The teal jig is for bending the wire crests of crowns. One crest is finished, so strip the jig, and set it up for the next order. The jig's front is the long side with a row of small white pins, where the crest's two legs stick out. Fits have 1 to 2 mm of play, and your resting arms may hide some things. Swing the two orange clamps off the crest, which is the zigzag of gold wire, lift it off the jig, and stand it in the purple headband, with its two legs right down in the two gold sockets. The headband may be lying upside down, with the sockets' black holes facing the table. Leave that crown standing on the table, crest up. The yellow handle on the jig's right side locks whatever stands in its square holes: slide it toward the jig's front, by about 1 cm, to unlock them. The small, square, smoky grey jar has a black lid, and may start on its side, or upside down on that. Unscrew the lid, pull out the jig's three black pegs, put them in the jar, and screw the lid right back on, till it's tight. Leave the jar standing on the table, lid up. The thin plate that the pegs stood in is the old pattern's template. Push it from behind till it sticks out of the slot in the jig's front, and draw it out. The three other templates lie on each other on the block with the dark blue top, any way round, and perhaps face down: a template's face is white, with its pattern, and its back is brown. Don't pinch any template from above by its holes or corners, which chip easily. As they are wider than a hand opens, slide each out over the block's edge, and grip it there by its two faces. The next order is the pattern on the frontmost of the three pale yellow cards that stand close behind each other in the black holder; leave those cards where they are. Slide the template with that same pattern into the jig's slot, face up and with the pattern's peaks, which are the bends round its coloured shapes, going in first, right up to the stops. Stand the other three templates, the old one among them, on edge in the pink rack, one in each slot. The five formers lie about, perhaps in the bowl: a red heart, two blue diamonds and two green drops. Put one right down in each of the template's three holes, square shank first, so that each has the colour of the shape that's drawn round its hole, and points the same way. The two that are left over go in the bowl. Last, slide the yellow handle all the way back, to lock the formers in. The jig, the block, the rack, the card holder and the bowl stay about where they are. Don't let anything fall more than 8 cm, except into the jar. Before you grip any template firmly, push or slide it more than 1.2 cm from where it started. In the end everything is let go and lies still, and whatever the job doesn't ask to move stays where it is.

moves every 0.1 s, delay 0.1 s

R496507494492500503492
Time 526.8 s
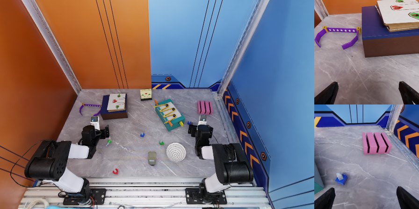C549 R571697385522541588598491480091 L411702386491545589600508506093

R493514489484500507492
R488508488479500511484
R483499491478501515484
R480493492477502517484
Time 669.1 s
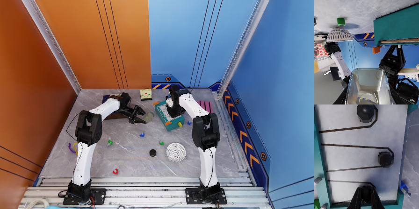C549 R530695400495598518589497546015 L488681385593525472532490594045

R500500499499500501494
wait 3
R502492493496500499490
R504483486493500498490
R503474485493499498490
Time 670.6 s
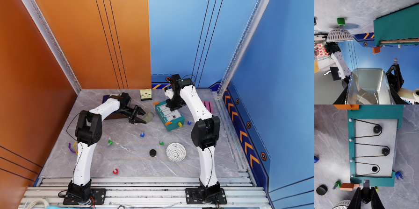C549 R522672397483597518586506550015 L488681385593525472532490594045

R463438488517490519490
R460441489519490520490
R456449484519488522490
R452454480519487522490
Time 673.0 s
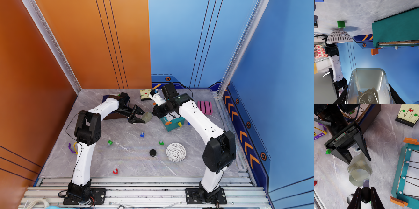C549 R497663383448579531570518569015 L487683386592527473530490595045

R486503499503497503490 L503496498
R487502499503497503490 L504495498
R487501498502497503490 L504494498499502497490
R487500498502497503490 L504494497499502497490
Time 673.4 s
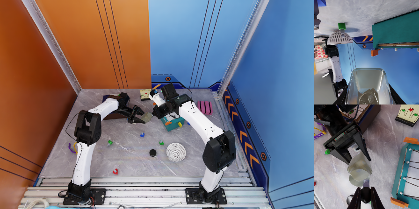C549 R497663383448579532570518569015 L486683386592528473530491595045

R487501498502497503490 L504494498500501497490
R488500499502497503490 L505494499501501497490
R488500499503497503490 L505494500501501497490
R488501499502497503490 L504494499501501497490
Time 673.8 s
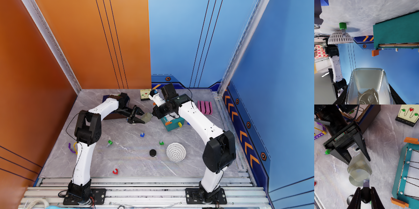C549 R497663383448579532570518569015 L486683386592528473530492595045

R488501499502497503490 L504494499501501497490
R488501499502497503490 L504494499501501497490
R488501499502497503490 L504495499501501497490
R488501499502497503490 L504495499501501497490
R488501499502497503490 L503495499
R487501499502497503490 L503495499
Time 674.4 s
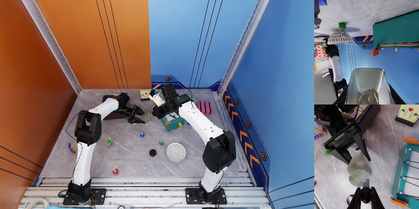C549 R497663382448579532570518569015 L486683386592527473531491595045

R487501499502497504490 L502496499
R487502499502497504490 L502496499
R487502499502497504490 L502496499
R488503499502497503490 L500498500
R492500502502498503490 L489509507499497505490
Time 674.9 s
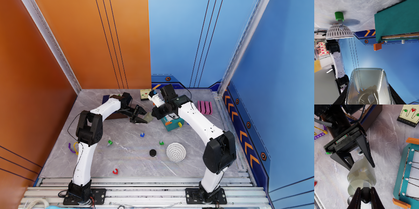C549 R496664382447579532569518570015 L490679384593522470533488594045

R492500502502498503490 L489509506499497505490
R494500500 L491509505499498504490
R496500499 L493508504499498504490
R498500498 L495508503500499504490
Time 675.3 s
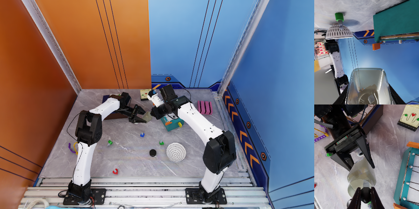C549 R494663383445577533568518571015 L488679385593522471532489594045

R499500497 L497508502500499504490
R500500497 L497508502500499504490
R500501498 L498508502500499504490
R500501498 L498508502500499504490
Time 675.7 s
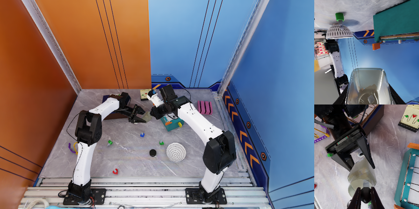C549 R494663383444576533567518572015 L488679385593522471532489594045

R501500498 L498508502500499503490
R502500499 L498506501
R505498501 L498506501
R506496502 L498506500
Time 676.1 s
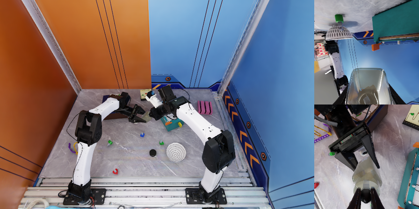C549 R492665382443577530566520573015 L488680386593523472532488594045

R506496502 L498506500
R505496501 L498506499
R504496501 L498505499
R503496501 L499504499
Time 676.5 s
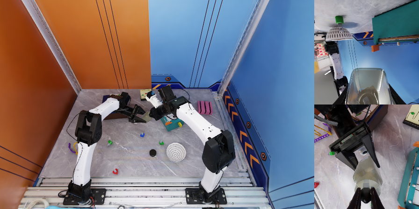C549 R493665381444577530566520572015 L488681386593524472531489594045

R503495503 L500502499
R503495503
R502495503
R501495502
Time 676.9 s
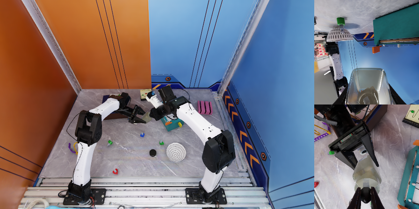C549 R493665381445578530567520572015 L488681385593525472531490594045

R500494501
R500494501
R499495501
R499496501
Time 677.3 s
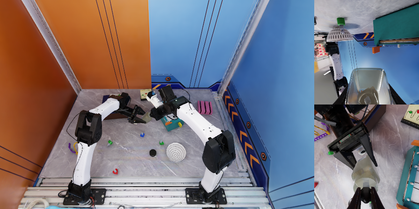C549 R494665381445577531567519572015 L488681385593525472531490594045

R499497501
R499498501
R499498501
R499498501500500500516
R499498501500500500516
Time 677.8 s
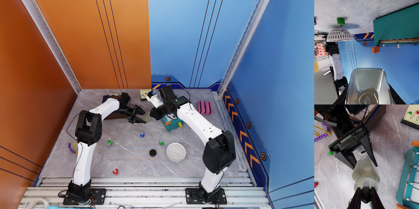C549 R494664381445577531567519572017 L488681385593525472531490594045

R499498501500500500513
hold
hold
hold
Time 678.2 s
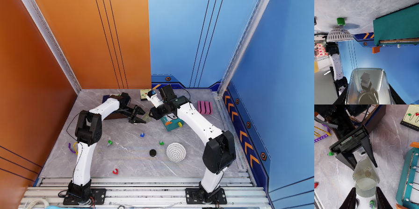C549 R493663382444577532567519572030 L488681385593525472531490594045

R502505495497499498500
R503509491495498497500
R510500490495499497500
R515490490497500497500
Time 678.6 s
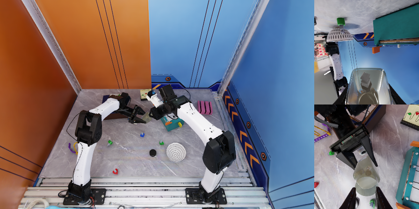C549 R494664381445578530567519572030 L488681385593525472531490594045

R522489495497501494500
R528492497496502491500
R533500508494504489500
R536511516492506487500
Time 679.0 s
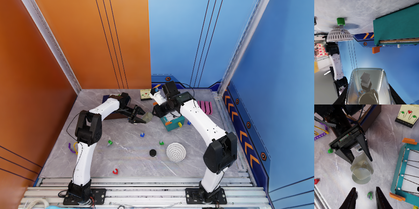C549 R501657382450580532570516569030 L488681385593525472531490594045

R533522520491506486500
R532534521489506485500
R532538521488506485500
R532534522489506486500
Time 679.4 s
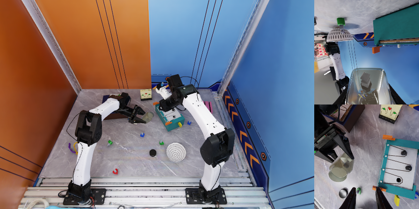C549 R510659391461586532577511562030 L488681385593525472531490594045

R532535523490507486500
R532537521490507486500
R530538520490506487500
R530540521490506488500
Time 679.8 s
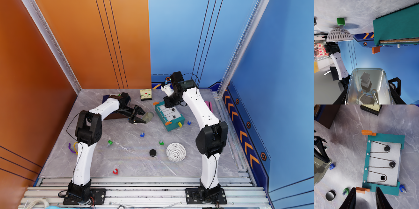C549 R519665400473591531583505555030 L488681385593525472531490594045

R528541522490506489500
R526540520491505490500
R521539517491504491500
R516536512492503493500
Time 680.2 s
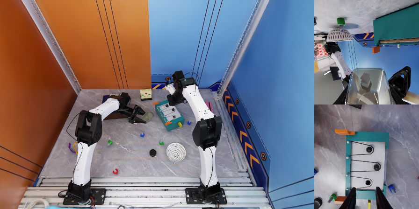C549 R527673409483594530587501549030 L488681385593525472531490594045

R512532509493502494500
R510530505493502495500
R509526504494501496500
R507527501493501497500
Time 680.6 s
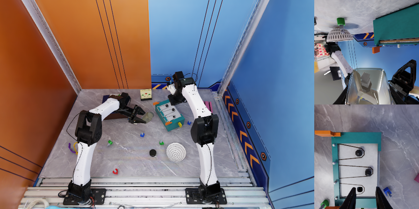C549 R529677413487595529589498546030 L488681385593525472531490594045

R506527498493500497500
R504528497493500497500
R503529496493500498500
R503531496493500498500
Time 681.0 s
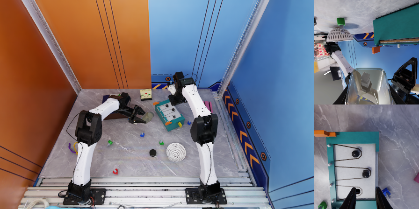C549 R530679414487595529589498546030 L488681385593525472531490594045

R503532496492500498500
R502528496493500498500
R503524496494500498500
R503524496494500498500
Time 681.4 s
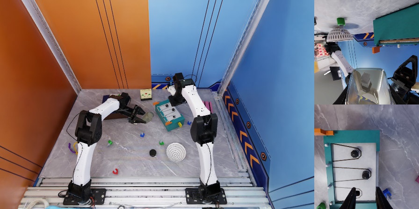C549 R530680414488595528589498546030 L488681385593525472531490594045

R503524495493500498500
R503523495493500498500
R503521495494500498500
R502516495495500498500
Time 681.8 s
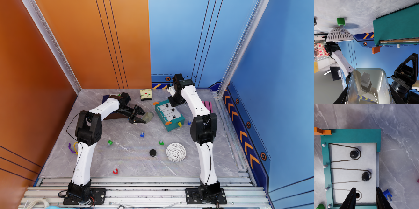C549 R530684414488596525589499546030 L488681385593525472531490594045

R502508497497500499500
hold
hold
R500497499
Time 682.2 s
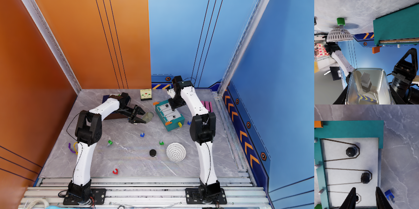C549 R531687413490597522589499546030 L488681385593525472531490594045

R499497500
R499497500
R499497501
R499497501
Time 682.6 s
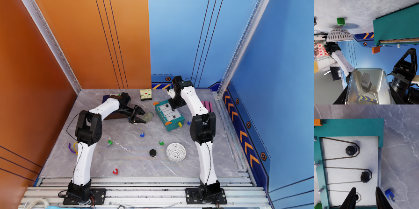C549 R531687413490597522589499546030 L488681385593525472531490594045

R499497501
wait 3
R497505504502499500500
R496509506503500500500
R495510507504500500500
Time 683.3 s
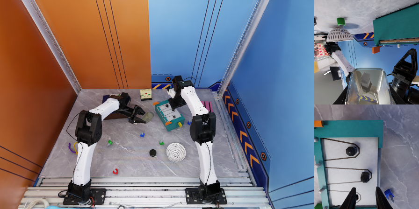C549 R531687414489597523589499546030 L488681385593525472531490594045

R497513504
R498510504502500500500
R497507503
R497503503
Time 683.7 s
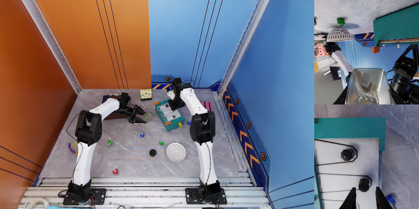C549 R531691414490597524589498546030 L488681385593525472531490594045

R498506501
R498508500500500500500
R498508500
R497506500
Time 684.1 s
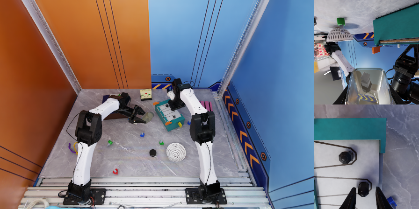C549 R531693415490597523589498546030 L488681385593525472531490594045

R497506500
R498505499
R498504499
R498505499
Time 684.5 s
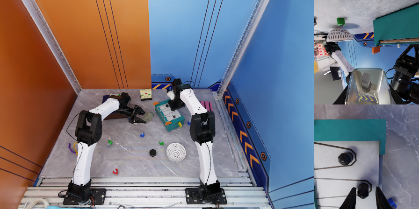C549 R530693415489597524589498546030 L488681385593525472531490594045

R498505499
R498503499
R498500499
R498499500
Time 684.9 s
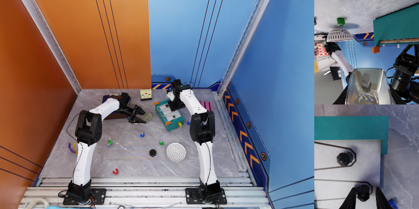C549 R530695415490597523589498546030 L488681385593525472531490594045

hold
R500497500
R501497500
R501498500
R501498500
R500498500
R501498500
R501498500
R500498500500501500492
R500498500500501500492
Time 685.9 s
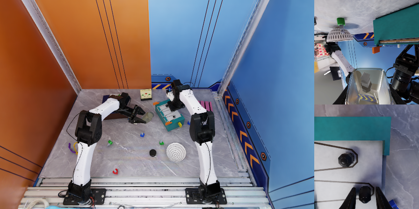C549 R530695415490597523589498546027 L488681385593525472531490594045

R500498500500500500484
R500498500500500500486
R500498500500500500488
R500498500500500500490
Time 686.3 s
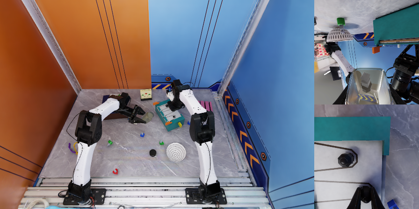C549 R530695415490597524589498546015 L488681385593525472531490594045

R500498500500500500494
R500498500500500500494
R500498500500500500494
hold
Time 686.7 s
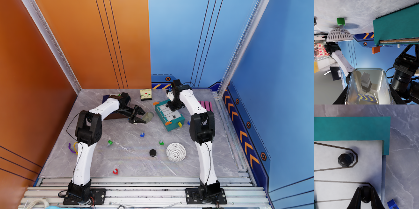C549 R530695415490597523589498546015 L488681385593525472531490594045

hold
hold
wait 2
R501494496498500499490
R503488491496500499490
